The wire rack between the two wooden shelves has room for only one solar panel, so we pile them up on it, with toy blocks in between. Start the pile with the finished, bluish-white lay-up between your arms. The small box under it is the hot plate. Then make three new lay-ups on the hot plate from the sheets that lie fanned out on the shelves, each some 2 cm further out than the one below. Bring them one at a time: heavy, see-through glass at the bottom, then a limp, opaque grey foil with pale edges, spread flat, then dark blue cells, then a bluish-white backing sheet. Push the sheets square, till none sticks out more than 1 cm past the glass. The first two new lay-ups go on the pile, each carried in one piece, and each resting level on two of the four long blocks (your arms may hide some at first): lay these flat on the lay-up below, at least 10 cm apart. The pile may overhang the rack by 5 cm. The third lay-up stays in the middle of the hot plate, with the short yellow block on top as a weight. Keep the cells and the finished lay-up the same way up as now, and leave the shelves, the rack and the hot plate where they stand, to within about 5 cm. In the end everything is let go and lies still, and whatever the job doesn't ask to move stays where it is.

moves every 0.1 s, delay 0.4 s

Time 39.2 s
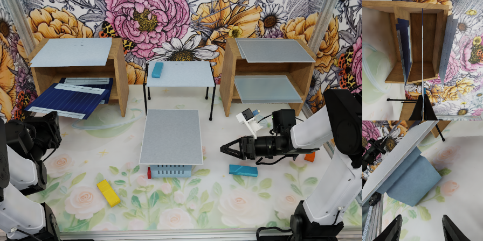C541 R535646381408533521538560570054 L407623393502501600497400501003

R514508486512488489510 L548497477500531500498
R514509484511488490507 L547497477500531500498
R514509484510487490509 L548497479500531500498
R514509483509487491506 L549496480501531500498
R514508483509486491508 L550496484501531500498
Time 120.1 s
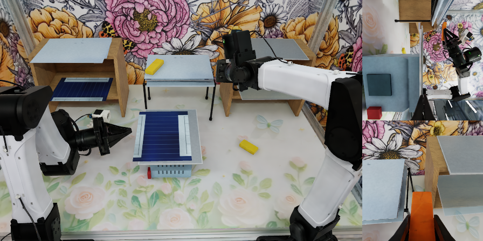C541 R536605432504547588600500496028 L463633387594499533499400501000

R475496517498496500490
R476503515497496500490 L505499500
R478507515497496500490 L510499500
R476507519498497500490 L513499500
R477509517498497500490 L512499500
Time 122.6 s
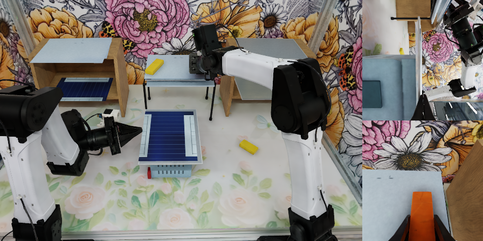C541 R516612451495551586600501506028 L471632387594499534498400501000

hold
hold
hold
hold
hold
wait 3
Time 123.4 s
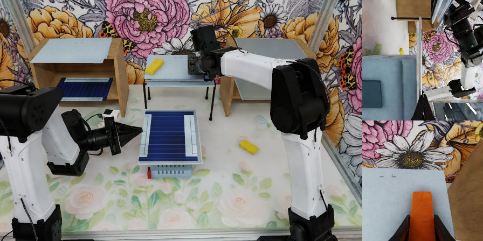C541 R515612451494551586600500506029 L471632387594499534498400502000

R499499500500500500540 L491498498500499500514
R498500500500499500540 L482496497500498500505
R498500500500499500540 L473493502499493500506
R498500500500499500515 L468490507498488500500
R499486496499500500509 L471484514499485500508
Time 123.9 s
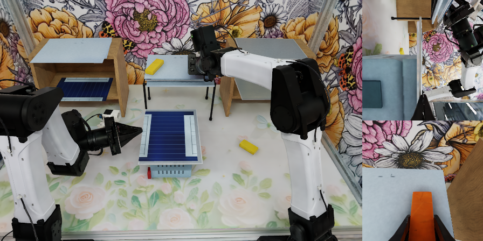C541 R515613451495551586600500506035 L471632387594499534498400502001

R499472492 L474485517498484500505
R500472492 L483494515495488500500
R503461488502501502500 L483499516494487500507
R508458482502503504500 L482500516493486500507
R509455480502503505500 L482498516495486500500
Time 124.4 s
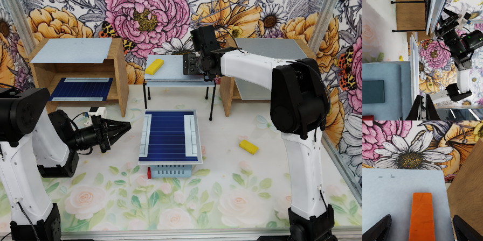C541 R516612451495551586600500505082 L461628389589497545498400497010

R518458478506507511500 L478496518496483500507
R526466477509511517500 L475496520495482500507
R533482476510514521500 L471495522495479501510
R535490480511515523500 L469493523495478501507
R535493486513515525500 L469493524496478501510
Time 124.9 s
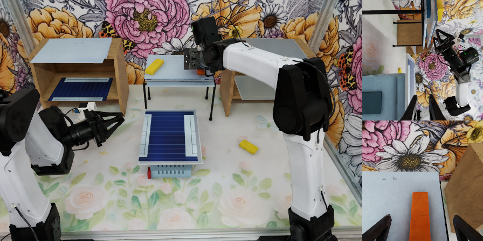C541 R517605448496552585600502503082 L456625394581497558497400498019

R536491490514515526500 L468495525495478500507
R536489491516514528500 L468494526495477500510
R535487492517514528500 L467491527496477500507
R535490493518513528500 L467487526497477501510
R534492495518512528500 L467487526497477501507
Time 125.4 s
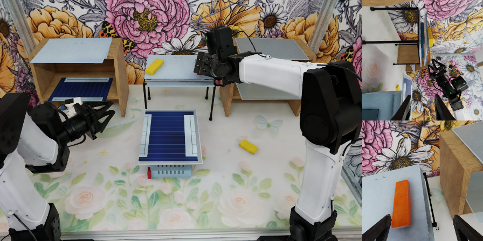C541 R527608439499547588597523488082 L447621400566497575497400498035

R535495496518511528500 L467488525497477501510
R534497496518510528500 L468489524497478501507
R533497496519508529500 L468489524496478501510
R532497497519507529500 L468487523497478501507
R532496497520506529500 L467485522497478502510
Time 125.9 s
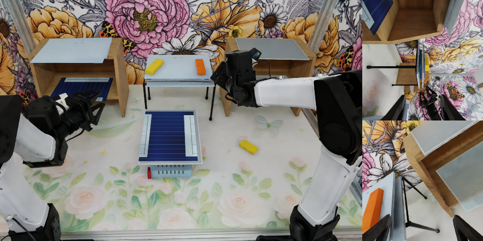C541 R543615435505537593582551475082 L437617408545498589497400499051

R532496498520506528500 L468486521497478502507
R531501499520505527505 L469486520496478502510
R531508499518504527505 L469486519496478501507
R531512500518503526500 L469486518496478501510
R531510500518503526500 L468488517496478501506
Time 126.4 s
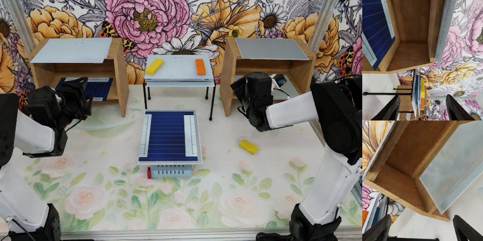C541 R559624432510526596557577473082 L426613416520499598497400499066

R530508503519502526500 L468490518495478501509
R528506505519502525500 L469493519494478501506
R518499505517500519500 L477500515493483501500
R513495511514498515500 L481505516492488501500
R510492515513497512500 L484507516492491501500
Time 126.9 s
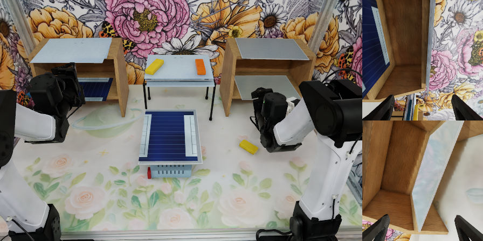C541 R575634430515516598528594480086 L416606423495497600497400497081

R512494519511498510500 L486505518493493501500
R509494517508498507500 L489504514494495501500
R504492516506498504500 L491505513494496501500
R501490515505497501500 L492505513495498501500
R501492516504497500500 L493505513495499501500
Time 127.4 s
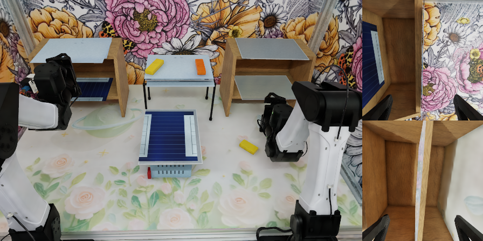C541 R584640432517507598505600492086 L409603429478499597497400498086

R502495514502498499500 L495504512495499501500
R502496513 L494502511496499501500
R502497512 L494501510496499501500
R502500510499498499484 L494500507497499501485
R502503507499498499484 L494498504497499501485
